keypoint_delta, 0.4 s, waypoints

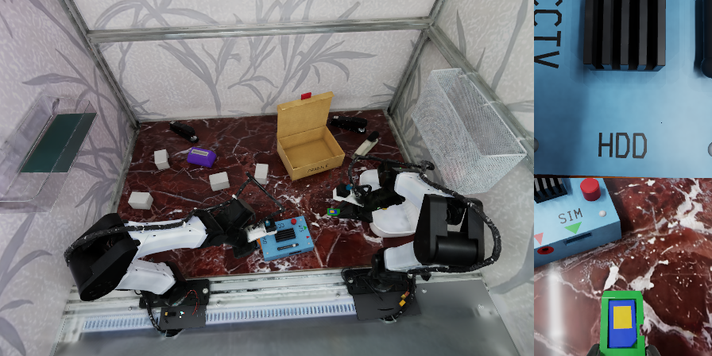R 225 796 414, -70 71 5, 11 4 99, 24. L -50 843 328, 47 87 13, 25 1 -97, 22. Camera 872, -1 82 57, 100 2 0

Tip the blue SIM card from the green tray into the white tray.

R565462488543528592591531558 L500500500495500521505500479
